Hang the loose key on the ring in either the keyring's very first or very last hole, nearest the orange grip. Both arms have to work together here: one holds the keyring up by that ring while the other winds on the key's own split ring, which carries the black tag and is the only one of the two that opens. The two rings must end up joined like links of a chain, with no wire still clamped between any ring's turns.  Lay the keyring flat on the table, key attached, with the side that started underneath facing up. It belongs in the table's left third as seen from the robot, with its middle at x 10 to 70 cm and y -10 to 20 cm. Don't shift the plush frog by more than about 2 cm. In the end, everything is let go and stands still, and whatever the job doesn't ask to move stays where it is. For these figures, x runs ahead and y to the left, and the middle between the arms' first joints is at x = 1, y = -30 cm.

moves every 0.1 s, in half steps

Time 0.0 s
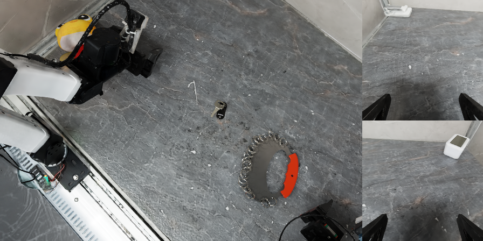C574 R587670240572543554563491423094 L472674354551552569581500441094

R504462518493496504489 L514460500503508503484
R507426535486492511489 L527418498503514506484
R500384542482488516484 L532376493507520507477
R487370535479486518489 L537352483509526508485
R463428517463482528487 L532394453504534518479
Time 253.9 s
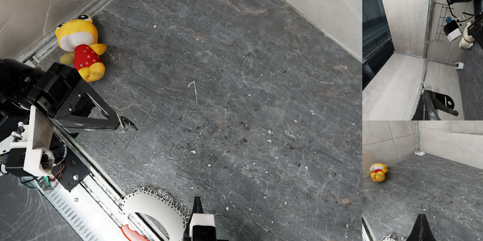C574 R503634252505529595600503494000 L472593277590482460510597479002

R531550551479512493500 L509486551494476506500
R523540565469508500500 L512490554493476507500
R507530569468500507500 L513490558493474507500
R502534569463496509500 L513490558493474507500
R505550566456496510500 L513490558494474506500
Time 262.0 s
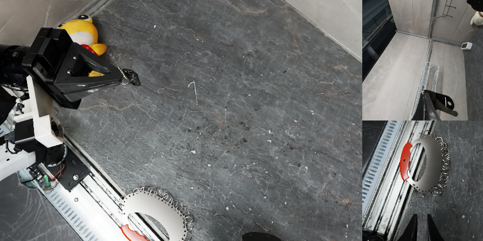C574 R503660224452584525544499590013 L474588290597484482512597478002

R479514465499484510500
R483512469497488509500
R486510475494492509500
R487510479494494509500
R489510480494496509500
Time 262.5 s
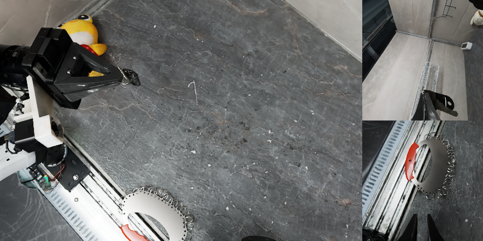C574 R501661223450583524540498592013 L474588290597484482512597478002

R489510480493496507500
R490510482493498507500
R491508483494498506500
R494506489
R497502494
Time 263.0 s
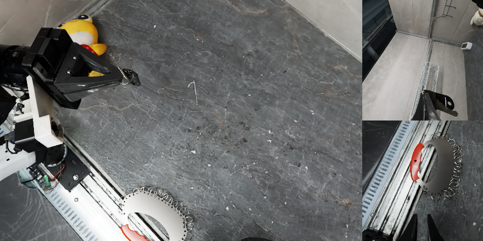C574 R500662220447582521539502592013 L474588290597484482512597478002

hold
hold
hold
hold
R497514503504496499500
R494530506510492499500
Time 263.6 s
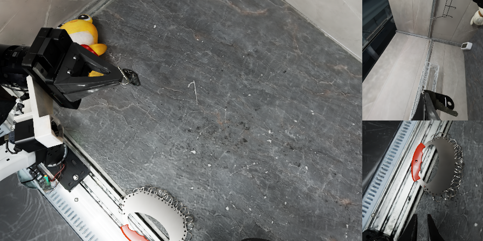C574 R500663220446582520538502592013 L474588290597484482512597478002

R492540511516488499500
R492540520521486498500
R492520526520488500500
R490518527520488500500
R489518526518488498500
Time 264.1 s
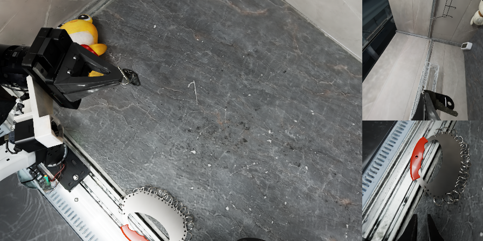C574 R499670220446581522533496594013 L474588290597484482512597478002

R489524520517488500500
R492516517514490500500
R493510518514492500500
R493510518513492499500
R492514517511492500500
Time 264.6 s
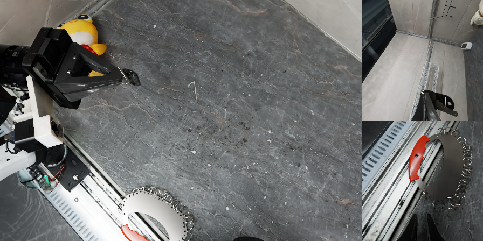C574 R499674221445580524529491595013 L474588290597484482512597478002

R492518514511490500500
R493516516511492500500
R493510516511492500500
R493502516508494500500
R493500513506496500500
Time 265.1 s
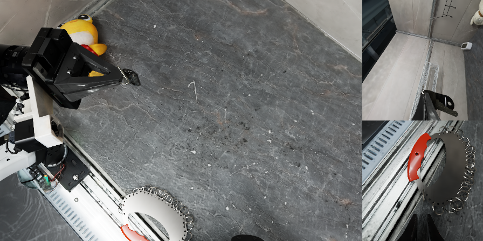C574 R498677222444579525526488596013 L474588290597484482512597478002

R494500511
R494500509
R496498510
R496498507
R499498507
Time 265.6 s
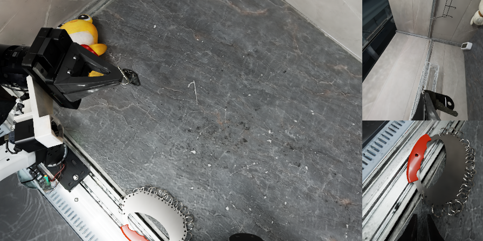C574 R498677222444579525524487596013 L474588290597484482512597478002

R499498504
R500498503
hold
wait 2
R493504504
R487510507
